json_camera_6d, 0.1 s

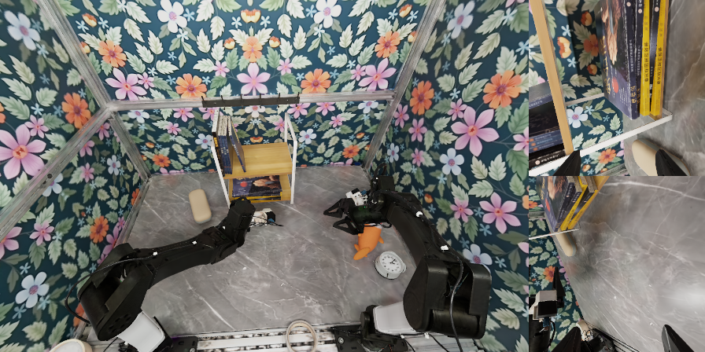R 230 145 747, -68 25 69, 61 72 33, 60. L -77 109 804, 4 -37 93, -1 93 37, 56. Camera 821, -2 -70 -71
{"right": {"position": [0.230, 0.145, 0.747], "rotation": [0.413, -0.645, 0.643, 0.606, 0.722, 0.335], "gripper": 0.060}, "left": {"position": [-0.077, 0.109, 0.804], "rotation": [0.999, 0.022, -0.033, -0.008, 0.927, 0.374], "gripper": 0.056}}

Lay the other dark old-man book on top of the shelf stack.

{"right": {"position": [0.230, 0.145, 0.747], "rotation": [0.413, -0.645, 0.643, 0.606, 0.722, 0.334], "gripper": 0.061}, "left": {"position": [-0.105, 0.107, 0.780], "rotation": [0.983, 0.115, -0.145, -0.050, 0.919, 0.391], "gripper": 0.061}}
